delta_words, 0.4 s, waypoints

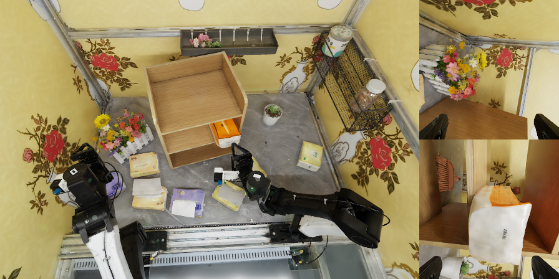R 100 772 394, -35 10 93, -7 -99 8, 88. L -370 644 313, -41 36 84, -16 -93 32, 89. Camera 977, 0 86 51, 100 0 0

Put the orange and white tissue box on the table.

R right 1 up 8 near 2 tipaway 2 tipleft 2 open 1 L right 0 tipaway 0 open 1
